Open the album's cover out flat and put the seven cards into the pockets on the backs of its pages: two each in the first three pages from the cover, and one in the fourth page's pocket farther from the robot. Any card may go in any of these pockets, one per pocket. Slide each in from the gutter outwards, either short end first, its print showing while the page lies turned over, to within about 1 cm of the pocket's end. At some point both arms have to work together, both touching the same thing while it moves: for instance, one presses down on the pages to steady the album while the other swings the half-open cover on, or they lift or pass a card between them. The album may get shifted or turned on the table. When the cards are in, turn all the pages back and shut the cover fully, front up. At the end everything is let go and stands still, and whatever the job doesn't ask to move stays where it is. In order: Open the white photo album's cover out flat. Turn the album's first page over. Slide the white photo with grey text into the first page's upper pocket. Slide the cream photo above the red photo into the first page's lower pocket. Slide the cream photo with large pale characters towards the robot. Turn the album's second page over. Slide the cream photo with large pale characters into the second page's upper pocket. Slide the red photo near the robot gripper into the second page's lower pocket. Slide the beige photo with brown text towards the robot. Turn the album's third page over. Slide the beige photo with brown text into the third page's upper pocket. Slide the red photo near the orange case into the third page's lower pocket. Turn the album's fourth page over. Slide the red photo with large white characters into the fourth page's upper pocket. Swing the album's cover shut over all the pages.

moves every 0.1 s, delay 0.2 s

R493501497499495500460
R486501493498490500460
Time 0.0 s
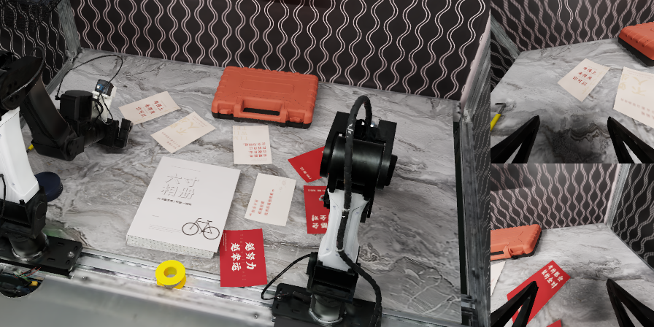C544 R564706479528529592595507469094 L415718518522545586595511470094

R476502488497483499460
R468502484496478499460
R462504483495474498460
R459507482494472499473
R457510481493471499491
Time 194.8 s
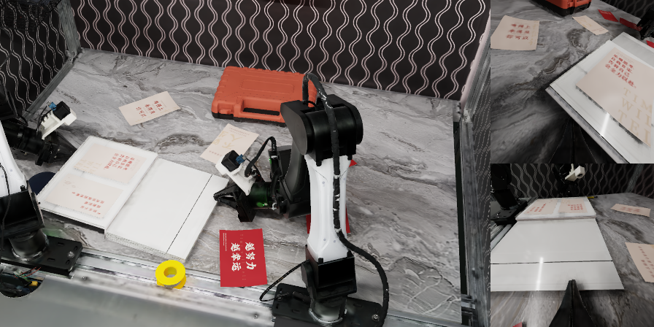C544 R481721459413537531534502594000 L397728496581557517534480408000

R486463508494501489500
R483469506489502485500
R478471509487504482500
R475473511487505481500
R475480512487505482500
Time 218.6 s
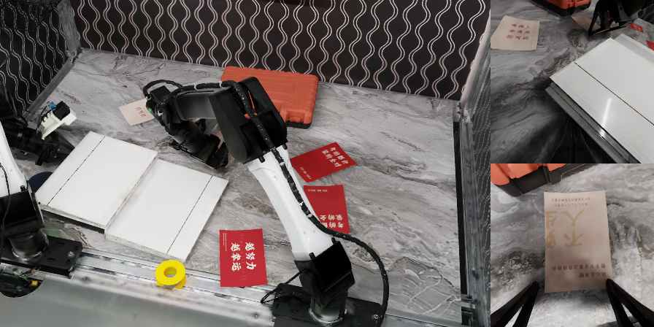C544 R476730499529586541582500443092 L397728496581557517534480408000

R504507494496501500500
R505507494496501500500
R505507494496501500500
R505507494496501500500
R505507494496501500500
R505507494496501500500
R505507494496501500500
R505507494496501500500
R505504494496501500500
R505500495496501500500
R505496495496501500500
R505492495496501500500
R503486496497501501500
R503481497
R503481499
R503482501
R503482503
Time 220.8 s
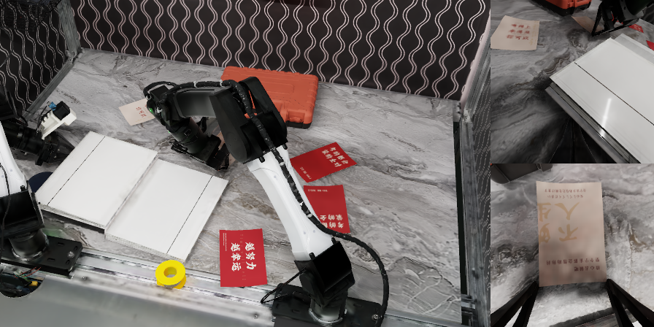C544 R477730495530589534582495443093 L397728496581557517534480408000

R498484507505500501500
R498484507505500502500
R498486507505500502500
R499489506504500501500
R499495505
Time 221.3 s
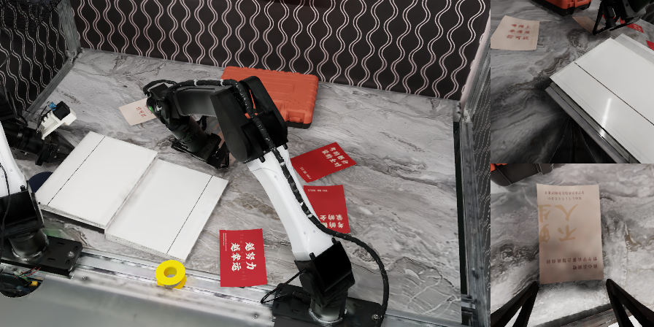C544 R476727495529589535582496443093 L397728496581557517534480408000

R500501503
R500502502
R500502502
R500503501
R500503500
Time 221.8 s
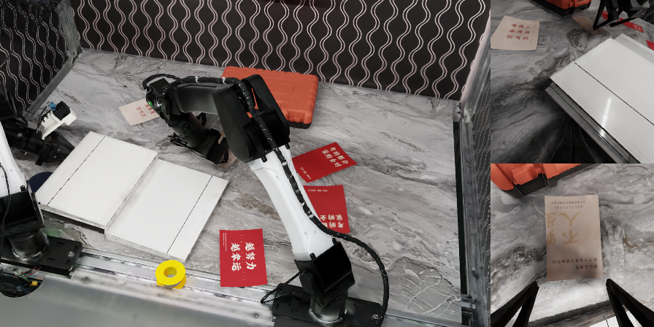C544 R476725497528588538582498443093 L397728496581557517534480408000

R500503500
R500503499
R500503499
R501503499
R501503499
R501503499
R500503499
R502505498500500501500
R503507497501501502500
R505510495
R506507495501501503500
R504502498503501505500
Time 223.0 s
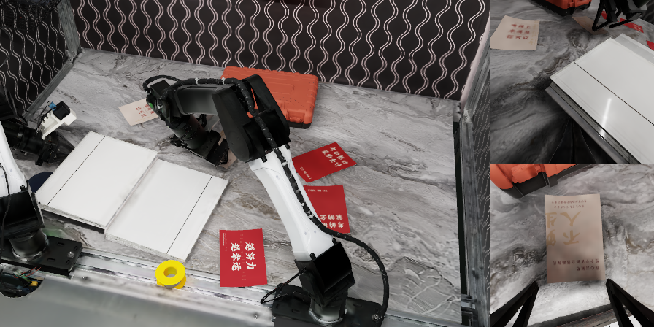C544 R477728496528588538582498443093 L397728496581557517534480408000

R503498499504501506500
R503498499504501506500
R502499498503501506500
R502501498502500505500
R501502498500500504500
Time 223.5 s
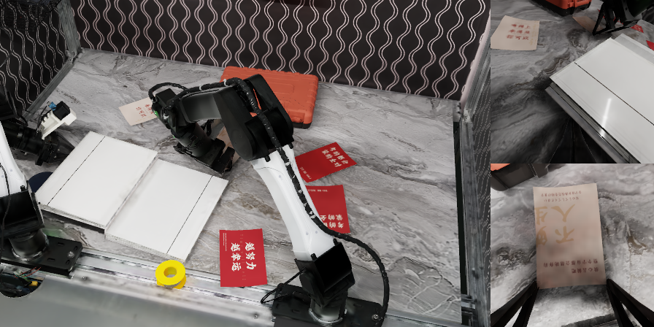C544 R478730495526587541582502443093 L397728496581557517534480408000

R501504498499500503500
R500500500500500500500
R500500500
hold
hold
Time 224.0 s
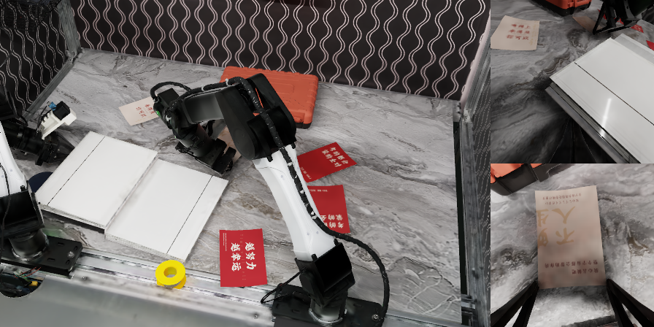C544 R479730495525587542582504443093 L397728496581557517534480408000

R500500499500499502500
R501499498499498503500
R500499499499498503500
R500500499499498503500
R498500499499499503500
R497500498498499503500
R496500498498500503500
R495500499498500503500
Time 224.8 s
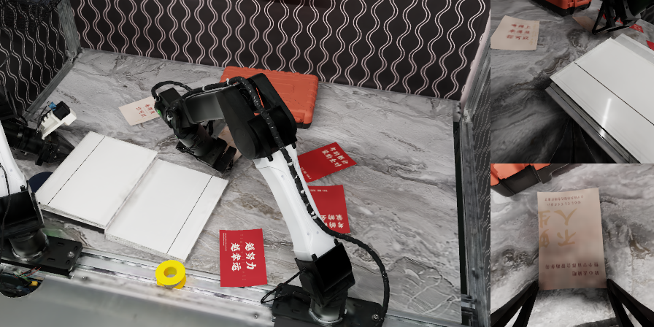C544 R479730496524587543583505444093 L397728496581557517534480408000

R494500500498501502500
R494501500497501501500
R495505498496502500500
R498510496495503499500
R500514493494503498500
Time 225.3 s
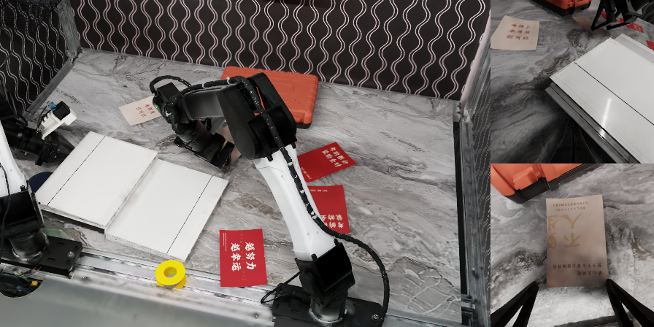C544 R477727499523586545583507444093 L397728496581557517534480408000

R500513493494503497500
R500512494495503497500
R499511495495503497500
R499511494495503497500
R499512493496503497500
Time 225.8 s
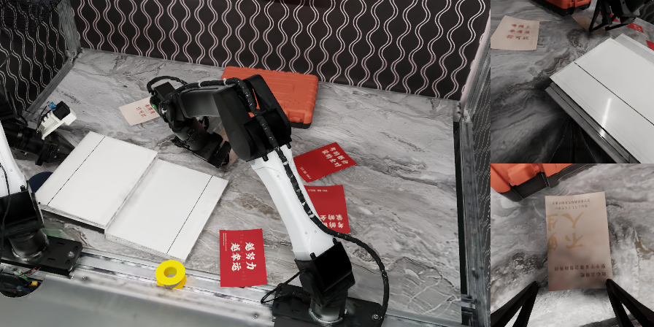C544 R476729499526587541581503442093 L397728496581557517534480408000

R500512492496503497500
R501512492496502497500
R500511493497502498500
R500510493497501498500
R500510493497501498500
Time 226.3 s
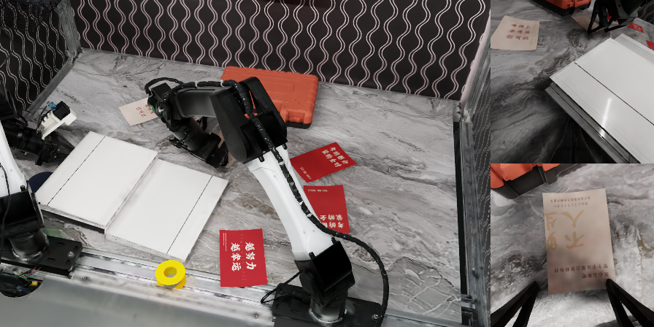C544 R476730499528588539580501440093 L397728496581557517534480408000

R500510493497501498500
R500510493497501498500
R500510493497501499500
R500509493497501500500
R500509493497501500500
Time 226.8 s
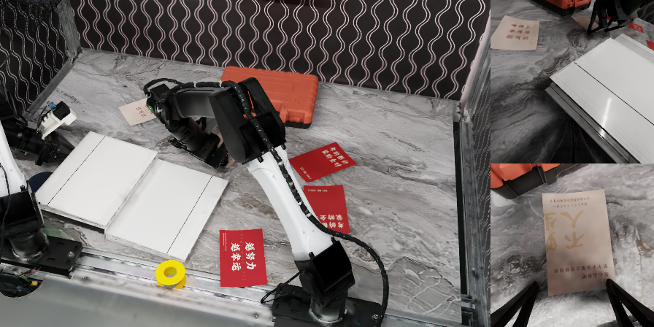C544 R476730499530587539580499440093 L397728496581557517534480408000

R500509493497500500500
R500509493497500500500
R500508494496500501500
R500508494496500501500
R500508494497500500495
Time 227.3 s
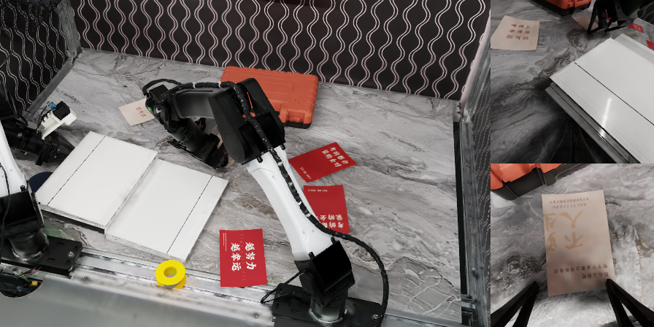C544 R476730499531587539579500439093 L397728496581557517534480408000

R501507494497500500495
R500507495497500500495
R500507495497499501495
R500507496497499501495
R499507496497499501495
R499507496497499501495
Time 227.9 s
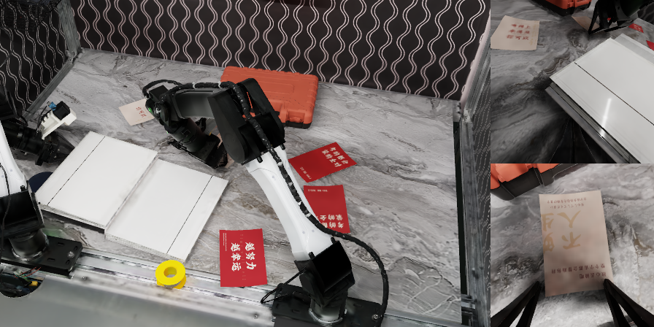C544 R477730499532586539579499438084 L397728496581557517534480408000

R499507496497499501500
R499507496497499501500
R499507496497499501500
R499507496497499501500
R499507496497498501500
R499507496497498501500
R499507496497499501500
R499507496497498501500
R499507497497498501500
R499507496497498501500
R499507496497499501500
R499507496497498501500
R499507496497498501500
R499507496497499501514
R499507496497499501514
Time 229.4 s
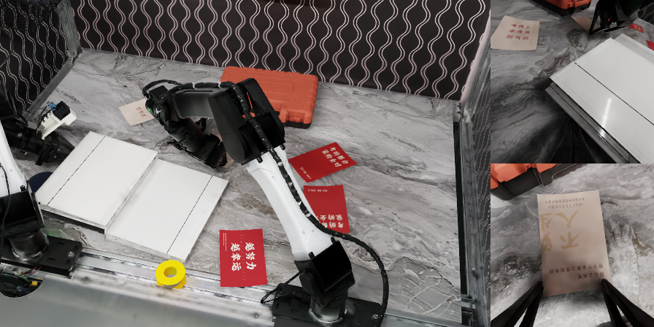C544 R477730499532586539579499438080 L397728496581557517534480408000

R500507496497499501508
R501507496497499500500
R501507496497499500500
R501507496497499500500
R502507496497499500500
R502507496497499500500
R502507496497499500500
R501507496497499500500
R501507496497499500500
R502507496497499500500
R502507496497499500500
R501507496497499500500
R502504496497499500500
R502501497497499500500
R502496497497499500500
R502492497497499500500
R502486497497499500500
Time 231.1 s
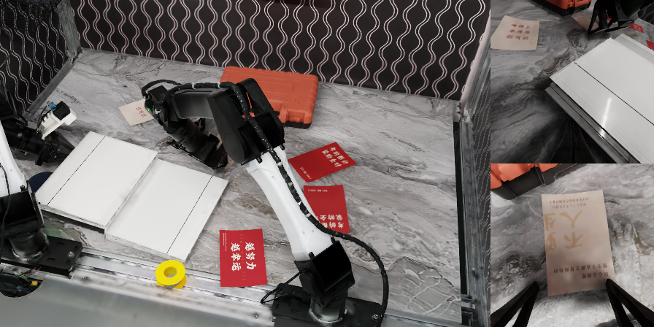C544 R476730499531587539579499438092 L397728496581557517534480408000

R501481498
R501482500
R501482503
R500483506
R500483507503499500500
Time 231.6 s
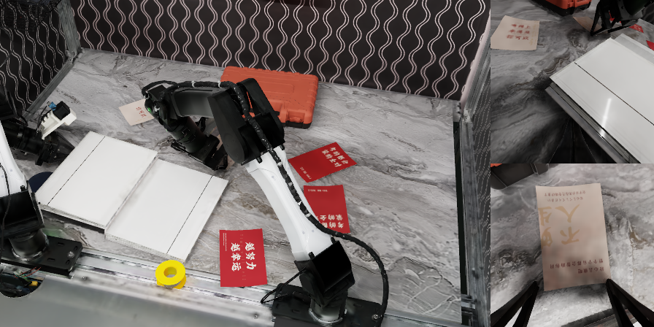C544 R476730496531589534579496438092 L397728496581557517534480408000

R500483508504498500500
R500483509504498500500
R499484509505499501500
R499484509505499501500
R500485508505499501500
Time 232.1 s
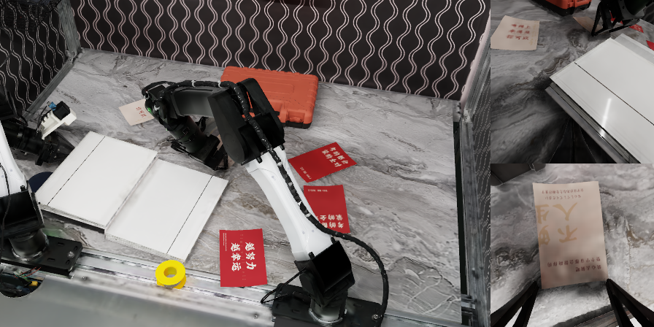C544 R476729495531589533579495439092 L397728496581557517534480408000

R500486508505500501500
R500486508505500501500
R500487507504500501500
R499490505503500501500
R499494503
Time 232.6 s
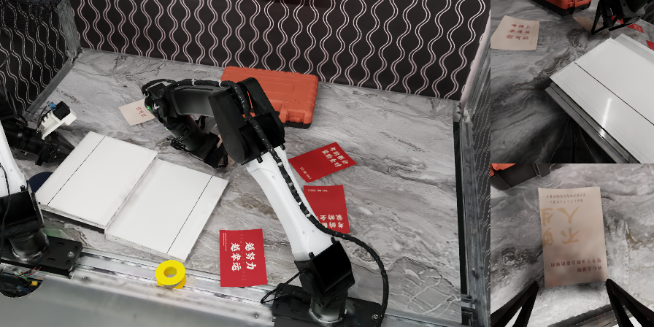C544 R476727496531589535580496440092 L397728496581557517534480408000

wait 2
R501502499
R501502499
R500502499
R500502499
R500502499
R500502499
R501502499
hold
R501502499
R502502497500500501500
R505501495501499502500
R506501492502498503500
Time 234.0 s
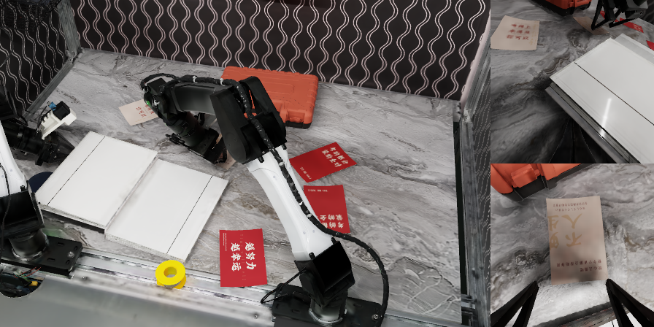C544 R476726497530588537580498440092 L397728496581557517534480408000

R506498493503498504500
R502496498503498505500
R501497500503498505500
R502499498502498506500
R502501496501499505500
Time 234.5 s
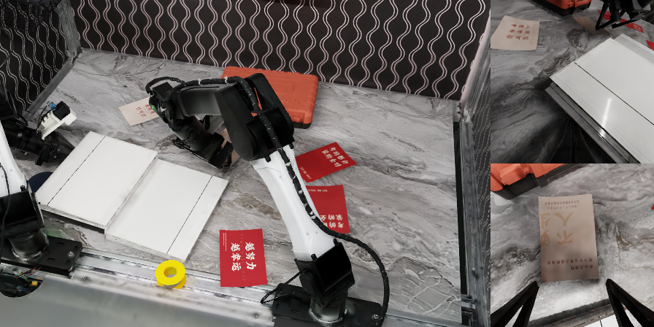C544 R478725495527587540581502441092 L397728496581557517534480408000

R500501498500499504500
R497500501500499503500
R497502500
R498502498
R498502498
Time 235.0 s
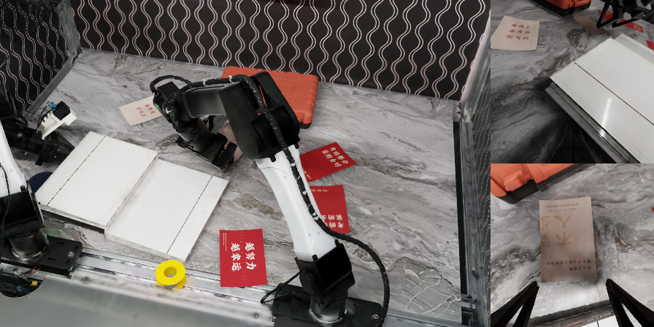C544 R479725494525587542581504442092 L397728496581557517534480408000

R499502498
R500502498
hold
hold
hold
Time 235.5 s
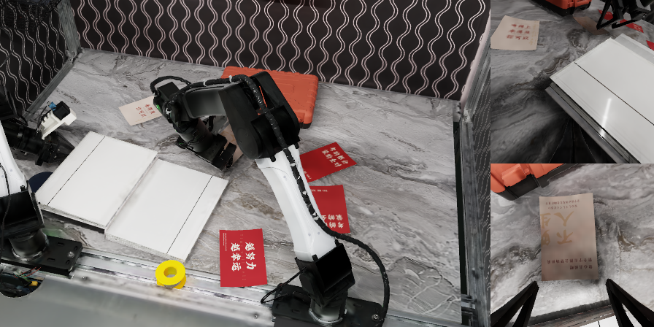C544 R479726494524588541581505442092 L397728496581557517534480408000

hold
hold
R500503501
R501506501
R501509501
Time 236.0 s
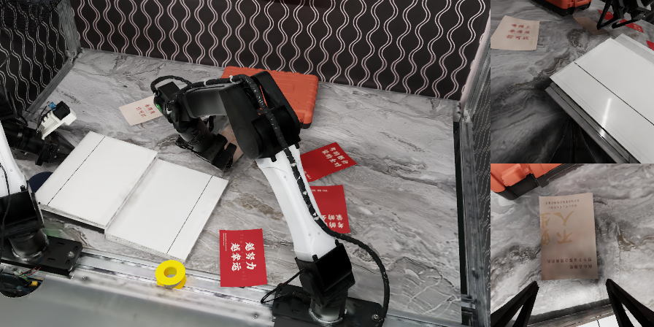C544 R479725494523588541581505442092 L397728496581557517534480408000

R501511501
R500511501
R500512500
R500513500
R501513499
R501513499
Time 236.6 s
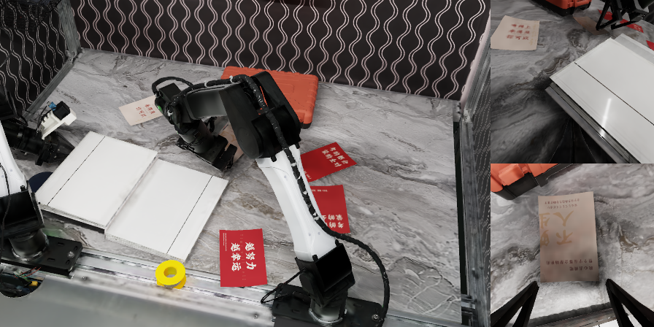C544 R479727494523588541581506442092 L397728496581557517534480408000

R501515498
R501515498
R501516499
R502516498
R502517498
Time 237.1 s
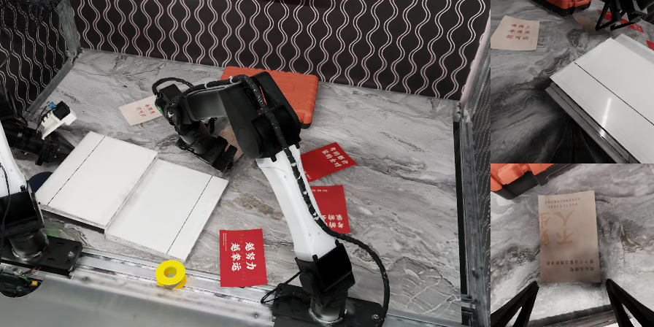C544 R479727494522588542581507442092 L397728496581557517534480408000

R502517497
R502516498
R502516498
R502516498498500498500
R502516497498500498500
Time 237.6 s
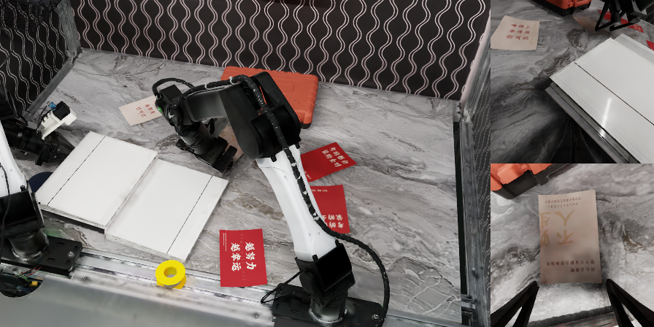C544 R479727494522588543581508442092 L397728496581557517534480408000

R502516497497500498500
R502513498498500498500
R501511498
R501506499
R500506499
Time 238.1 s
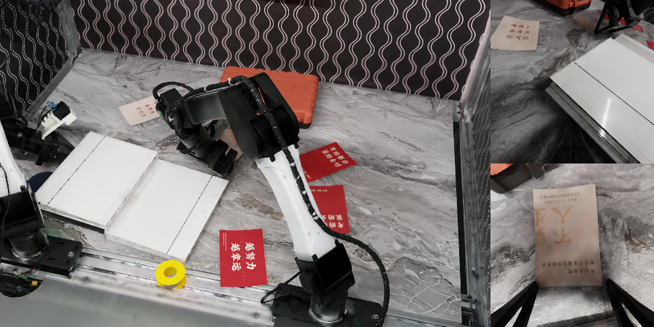C544 R479730494523588542582506442092 L397728496581557517534480408000

R500500500500500500500
hold
R500499500
hold
R498499501
R496500502
R495499503
R494499504
R493499503
R492499503
R492499503500502501500
